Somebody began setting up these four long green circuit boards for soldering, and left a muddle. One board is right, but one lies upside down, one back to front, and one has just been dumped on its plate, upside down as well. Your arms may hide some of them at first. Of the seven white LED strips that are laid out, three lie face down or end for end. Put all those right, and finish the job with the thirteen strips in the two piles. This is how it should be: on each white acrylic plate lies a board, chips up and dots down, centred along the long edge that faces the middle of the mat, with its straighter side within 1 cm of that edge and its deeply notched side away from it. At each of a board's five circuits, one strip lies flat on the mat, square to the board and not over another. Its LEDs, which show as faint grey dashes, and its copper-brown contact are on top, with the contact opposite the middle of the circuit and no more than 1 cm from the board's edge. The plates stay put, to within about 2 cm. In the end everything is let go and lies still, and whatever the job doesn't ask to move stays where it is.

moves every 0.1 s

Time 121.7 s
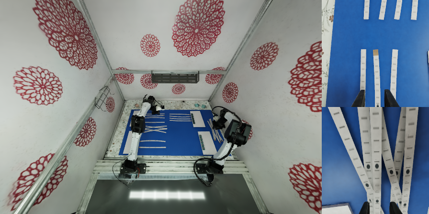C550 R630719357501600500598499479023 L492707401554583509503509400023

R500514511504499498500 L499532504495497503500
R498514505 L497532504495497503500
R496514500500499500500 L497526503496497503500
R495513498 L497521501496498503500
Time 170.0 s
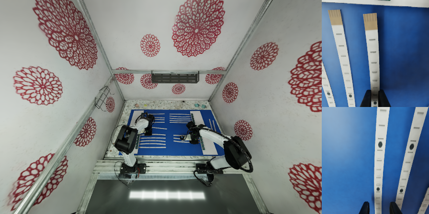C550 R568720325500600502507498600023 L464718348498600502494498600008

R514473506500511500500 L498500501
R529476509499521500500
R553484514498539499500
R565490518498551499500
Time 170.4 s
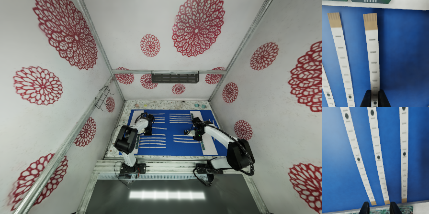C550 R575713329499600503525497597023 L463718348498600502494498600008

R573493522499559500500
R574495524499562500500
R573497526498563500500
R572498526498564501500
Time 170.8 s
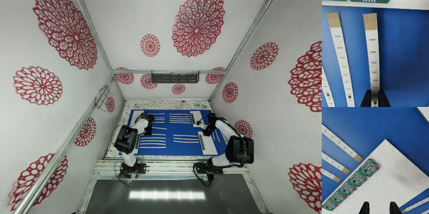C550 R602710338501600504583497555023 L463718348498600502495498600008

R569497525498562501500
R566498523498561501500
R552499518498551501500
R539501514498542501500
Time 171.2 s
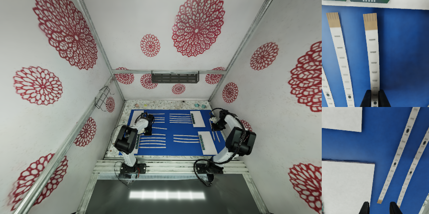C550 R622708347502600504600498500023 L463718348498600502495498600008

R522502506497528501500
R511503503497518501500
R504504500497510501500
R501504499497506500500
